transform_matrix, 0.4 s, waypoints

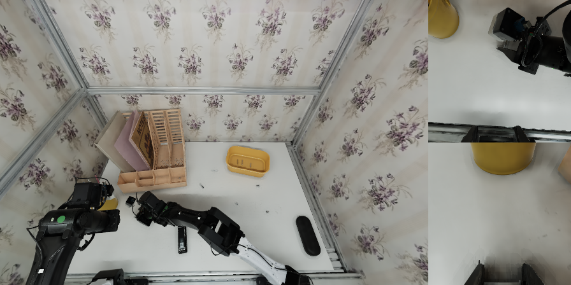R 289 307 13, 20 75 -63, 96 -27 -2, 31. L 181 314 211, 33 3 -94, 7 -100 -1, 28. Camera -63 -26 883, 68 -3 -73, -2 -100 2
right matrix: 0.183 0.962 0.200 0.289 0.599 -0.271 0.754 0.307 0.779 -0.018 -0.626 0.013; gripper: 0.031
left matrix: 0.940 0.073 0.332 0.181 0.066 -0.997 0.032 0.314 0.334 -0.008 -0.943 0.211; gripper: 0.028

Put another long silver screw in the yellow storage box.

right matrix: 0.159 0.963 0.218 0.296 0.545 -0.270 0.794 0.312 0.824 -0.007 -0.567 0.044; gripper: 0.027
left matrix: 0.942 0.078 0.326 0.180 0.070 -0.997 0.035 0.314 0.328 -0.010 -0.945 0.210
